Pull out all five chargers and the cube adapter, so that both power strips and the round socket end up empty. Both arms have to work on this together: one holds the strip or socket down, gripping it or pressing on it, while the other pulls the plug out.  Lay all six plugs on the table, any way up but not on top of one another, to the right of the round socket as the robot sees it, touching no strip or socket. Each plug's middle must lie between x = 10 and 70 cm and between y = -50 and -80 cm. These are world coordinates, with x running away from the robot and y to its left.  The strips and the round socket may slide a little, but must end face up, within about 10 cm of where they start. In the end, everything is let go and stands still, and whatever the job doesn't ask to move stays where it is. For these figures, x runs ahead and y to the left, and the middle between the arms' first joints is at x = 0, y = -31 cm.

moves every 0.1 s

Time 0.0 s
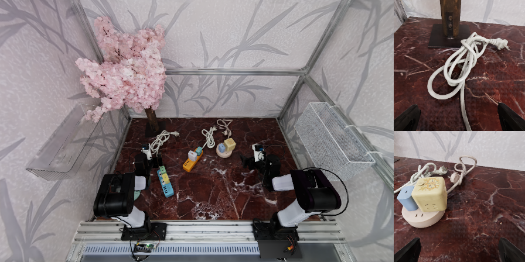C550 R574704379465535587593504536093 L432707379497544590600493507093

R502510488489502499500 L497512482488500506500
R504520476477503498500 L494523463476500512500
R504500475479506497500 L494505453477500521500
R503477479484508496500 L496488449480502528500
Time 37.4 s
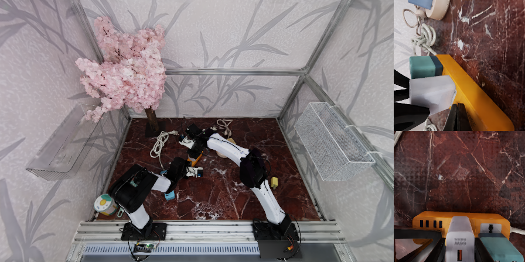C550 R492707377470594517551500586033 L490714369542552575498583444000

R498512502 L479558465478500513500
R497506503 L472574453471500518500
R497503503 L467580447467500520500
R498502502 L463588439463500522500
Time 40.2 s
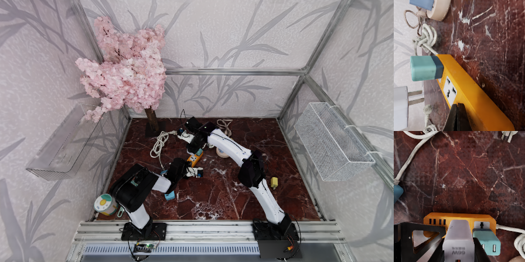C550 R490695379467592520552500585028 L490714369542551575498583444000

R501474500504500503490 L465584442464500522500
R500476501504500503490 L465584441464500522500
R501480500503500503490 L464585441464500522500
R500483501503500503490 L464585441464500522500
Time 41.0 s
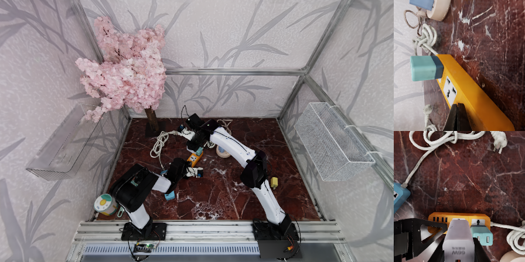C550 R490687379464590523552499585028 L490714369542551575498583444000

R499505501 L465585441464500522500
R499505501 L464584441464500522500
R499505501 L464584442464500522500
R500505501 L464584442464500522500
R500505500 L464585441464500522500
R500504500 L464585441464500522500
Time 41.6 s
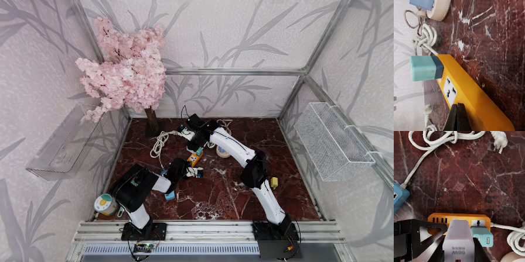C550 R490688379464590523552499585028 L490714369542551575498583444000

R500503500 L465585441464500522500
L465584441464500522500
L464584442464500522500
R501489512505503504490 L469573452469500519500
R502476524511506508490 L476563462474500516500
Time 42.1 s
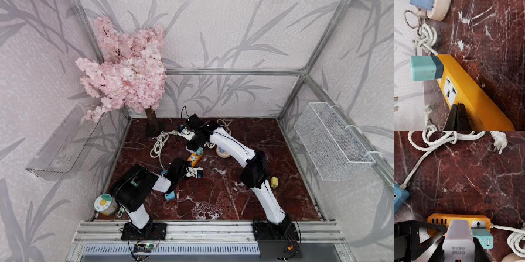C550 R490689380463590524552499585028 L490714369542551575498583444000

R519466530515510510490 L484545474482500511500
R537454535518515511490 L492527487489500506500
R557451537520519512490 L492526486490504512500
R566451540522521513490 L491524486490507518500
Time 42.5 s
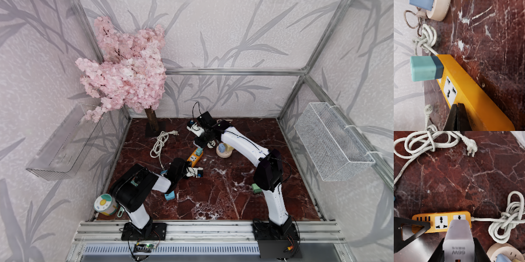C550 R503682386461584538563494578028 L490714369542552575496583445000

R572461540522523513490 L497511495493510521500
R574469541522523512490 L502498505497512522500
R576475542522524512490 L506496512499511519500
R577476542523524512490 L509494517501509514500
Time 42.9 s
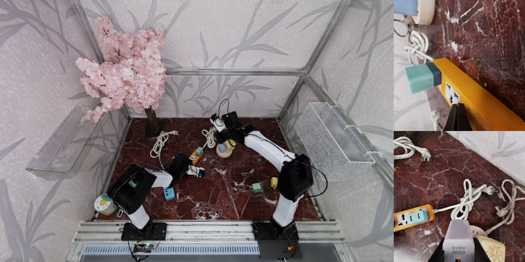C550 R527678394464574557578490562028 L491713371539559570479580444000

R578475542525524513490 L504508508497507511500
R578474542526523513490 L498525498492504511500
R579475541527523513490 L488542482486503513500
R580476541527523512490 L483548473482502514500
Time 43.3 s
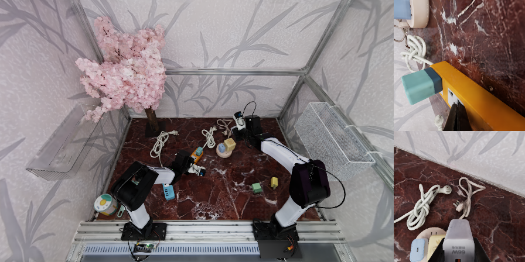C550 R558679405477559578593489535028 L493714374538562568471578445000

R579481539528523512490 L475561459475502517500
R579483537528523511490 L468573448469502520500
R576493535527522510490 L465578443467502521500
R575505534526521509490 L462582438465501522500
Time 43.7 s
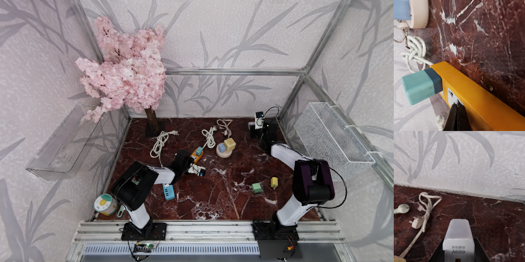C550 R585680414494540592599493509028 L493714374538562568470578446000

R568532529518519507490 L463582438465501522500
R562552523512517506490 L463581438465501522500
R546557516507512504490 L463581438465501522500
R533555511505509503490 L463581438465501522500
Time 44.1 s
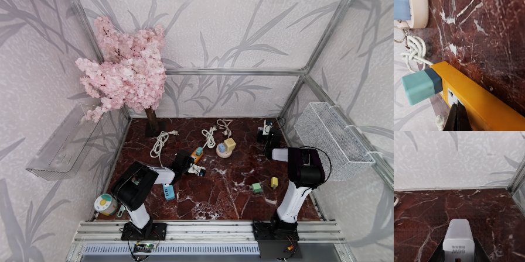C550 R604701419507536593600498493028 L493714374538562568470578446000

R519541507505506502490 L462581438465501522500
R512531506504505502490 L462581438465501522500
R506519504504504501490 L463581438465501522500
R505514503503503501490 L463581438465501522500
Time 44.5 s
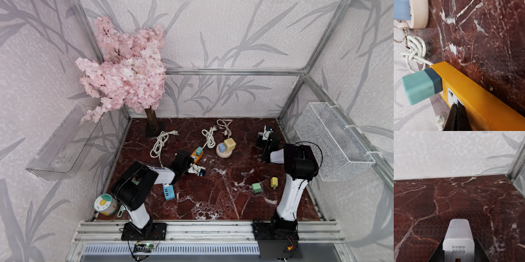C550 R607712419509537593600499490028 L493714374538562568470578446000

R504509502503503501490 L463581438465501522500
R505509501502503501490 L462582438465501522500
R504509501 L462581438465501522500
R504509501 L463581438465501522500
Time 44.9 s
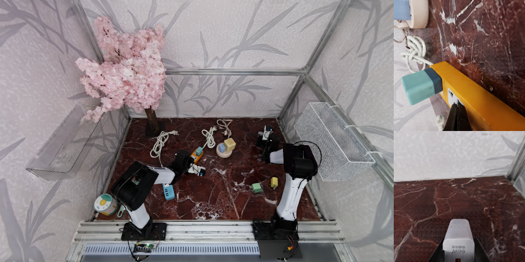C550 R607712420509535593600500490028 L493714374538562568470578446000

R503509500 L463581438465501522500
R503509500 L462582438465501522500
R503508500499502500518 L462581438465501522500
R503508499498502500518 L463581438465501522500
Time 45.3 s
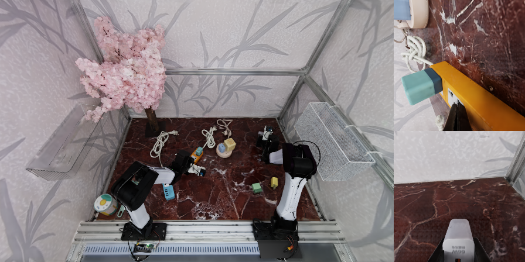C550 R608712420510533594599500489036 L493714374538562568470578446000

R502507498498501500516 L463581438465501522500
R501505499 L462581438465501522500
R500503499 L462581438465501522500
L462582438465501522500
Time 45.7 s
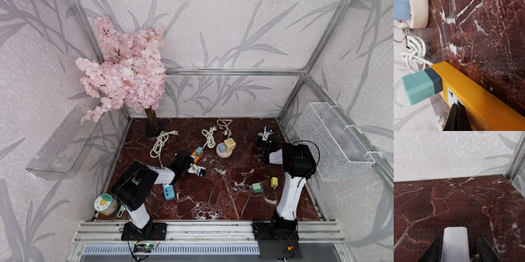C550 R608713420511534593599500488045 L493714374538562568470578446000

L463581438465501522500
L463581438465501522500
L463581438465501522500
L462581438465501522500
R498502491495500500500 L462581438465501522500
R497503483490499500500 L463581438465501522500
R492496472486498499500 L463581438465501522500
R489479468485496498500 L463581438465501522500
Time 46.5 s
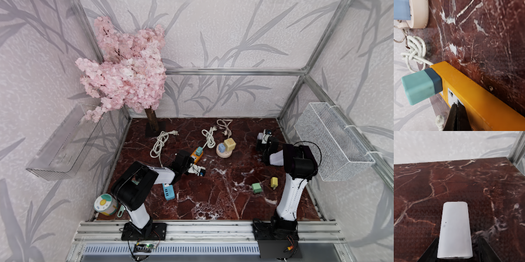C550 R607718414510546588599500488045 L493714374538562568470578446000

R475460467486491495500 L462581438465501522500
R461455466486487494500 L462581438465501522500
R442463464483481492500 L463581438465501522500
R432473461479478492500 L462581438465501522500
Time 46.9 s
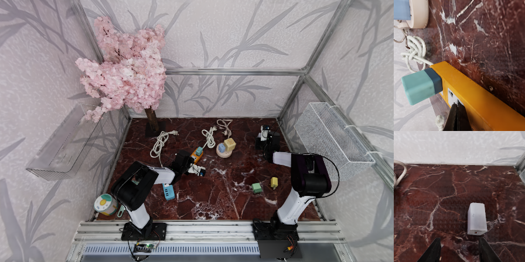C550 R595703405502555584600494501045 L493714374538562568470578446000

R428483461477476491506 L462581438465501522500
R427482463478476491506 L463581438465501522500
R427481465479475491507 L463581438465501522500
R427482465479475491500 L462582438465501522500
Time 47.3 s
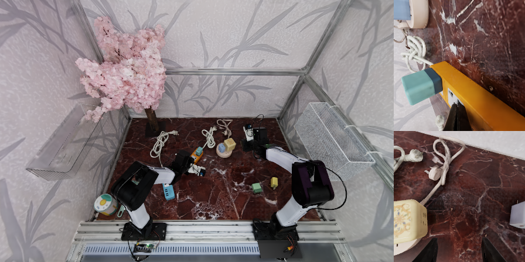C550 R573699397488569571596491525052 L493714374538562568470578446000

R428485465478475490505 L462581438465501522500
R428489464478474490500 L463581438465501522500
R429498465476474489500 L463581438465501522500
R431507463474474488500 L462582438465501522500
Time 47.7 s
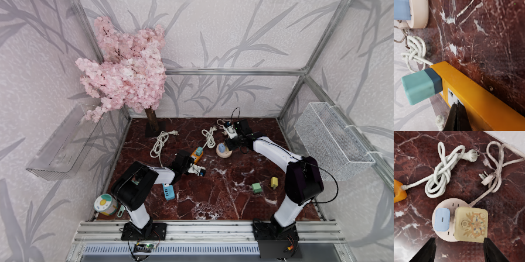C550 R543692390477583551583490555056 L493714374538562568470578446000

R434509465475475489500 L462581438465501522500
R436507466476476490500 L463581438465501522500
R440507471480478492500 L463581438465501522500
R442507477483480494500 L463581438465501522500
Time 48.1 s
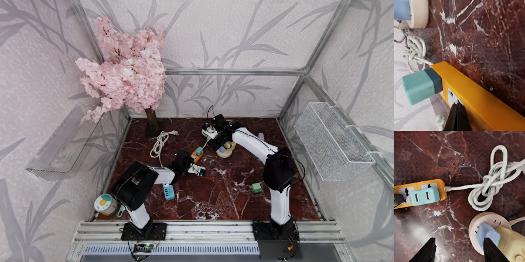C550 R522693387475591532569494572056 L493714374538562568470578446000

R449510484488483496500 L462581438465501522500
R453511491491486498500 L462581438465501522500
R470511491493490498500 L463581438465501522500
R482509491495492499500 L463582438465501522500
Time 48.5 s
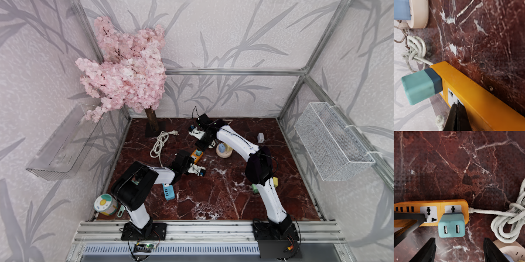C550 R505698387473594522558498581056 L493714374538562568470578446000

R495505488495495499500 L462581438465501522500
R498499490496496500500 L462581438465501522500
R497497491497496500500 L463581438465501522500
R497497492497496500500 L462581438465501522500
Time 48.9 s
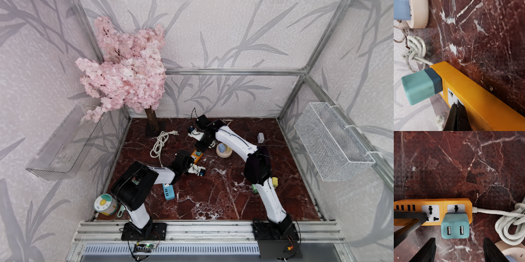C550 R505699386474594520557499582056 L493714374538562568470578446000

R497497493498497500500 L463581438465501522500
R497498493498497500500 L463581438465501522500
R497499493498497500500 L463581438465501522500
R497499495 L462581438465501522500
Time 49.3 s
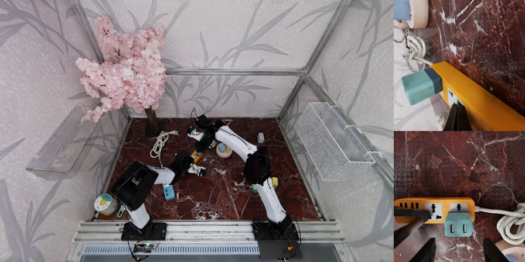C550 R504699385474595518555500583056 L493714374538562568470578446000

R498499497 L462582438465501522500
L463581438465501522500
L463581438465501522500
L463581438465501522500
L462581438465501522500
R496505506502501502500 L462581438465501522500
R492510512503502503500 L463581438465501522500
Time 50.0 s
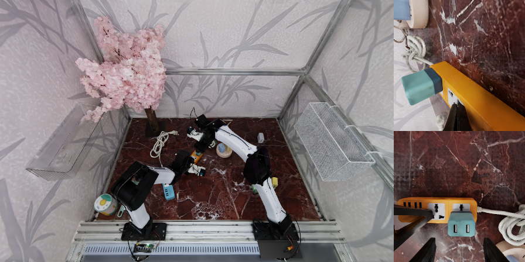C550 R503698384473595518554500584056 L493714374538562568470578446000

R491517513503502503500 L463581438465501522500
R492524510502502502500 L463582438465501522500
R496528505500501500500 L462581438465501522500
R498527502 L462581438465501522500
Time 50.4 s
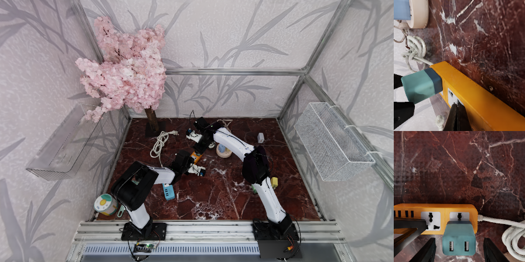C550 R502705386472594518554500584056 L493714374538562568470578446000

R499523501499501500500 L463581438465501522500
R500520500499501499500 L463582438465501522500
R499511501 L463581438465501522500
R499507501 L462581438465501522500
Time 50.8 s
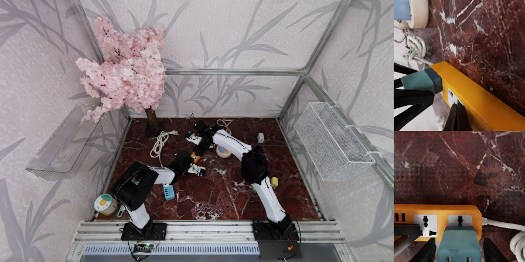C550 R502710386473595517554501584056 L493714374538562568470578446000

R499505501 L462581439465501522500
R499504501 L463581438465501522500
R499502501 L463581438465501522500
R500501501 L463581438465501522500
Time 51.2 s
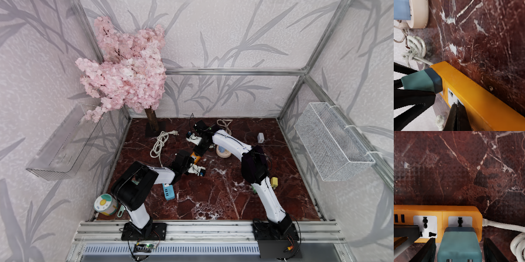C550 R502710386473595517554500584056 L493714374538562568470578446000

R500501500500502500460 L462581438465501522500
R501500501500502500460 L462581438465501522500
R500501500500501500460 L463581438465501522500
R500501500500501500460 L463581438465501522500
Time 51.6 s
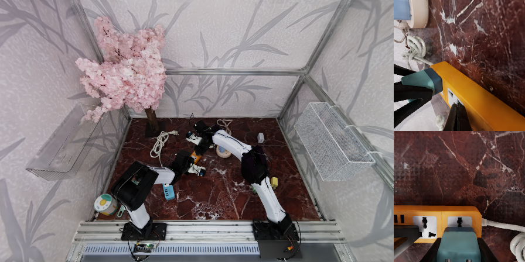C550 R502710386473595517555500584040 L493714374538562568470578446000

R500501500500501500460 L463581438465501522500
R502495497499501500490 L462581438465501522500
R504490494498501499490 L462581438465501522500
R504481495 L463581438465501522500
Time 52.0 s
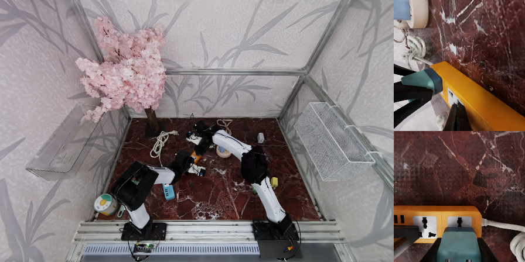C550 R502710386473595517555500583040 L493714374538562568470578446000

R503472496499500500490 L463581438465501522500
R503463496 L462581438465501522500
R503455496501500501490 L462581438465501522500
R500446499503500504490 L462582438465501522500
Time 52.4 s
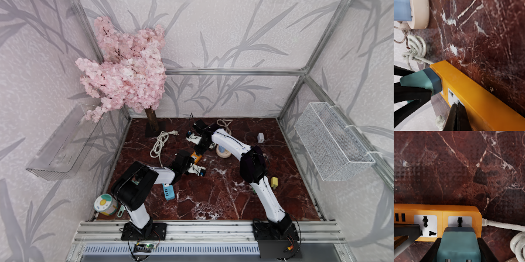C550 R503709385476596515555501583040 L494714374539562568470579446000

R497437502505500506490 L461582438465501522500
R493433506508500508490 L461582438464501523500
R492441508509500509490 L461581438465500522500
R498465501504500505490 L461582438465500522500
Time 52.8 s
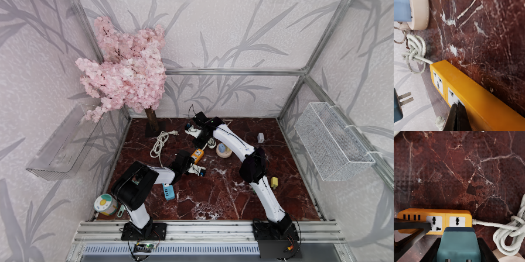C550 R500696389470593521555499583040 L494714374539562568470579446000

R501478497 L461582438465500522500
R501480497 L461581438465500522500
R501481499502500503490 L461581439465500522500
R500482499502500503490 L461581439465500522500
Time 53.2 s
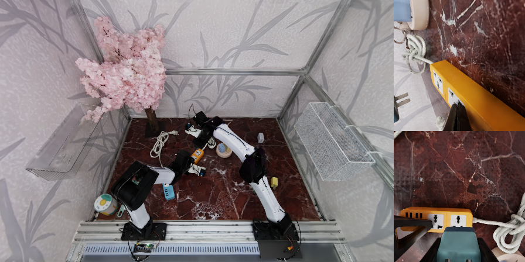C550 R500695388470593520555499583040 L494714374539562568470579446000

R500482499502500502490 L461581438465500522500
R501482500502500502490 L461581438465500522500
R500483500502500502490 L461581438465500522500
R500488500 L461581438465500522500
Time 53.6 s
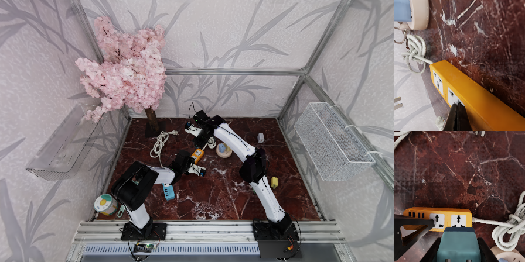C550 R500693388469593521555499584040 L494714374539562568470579446000

R501492500 L461581438465500522500
R501493500 L461581438465500522500
R500493501 L461581438465500522500
R500495501 L461581438465500522500
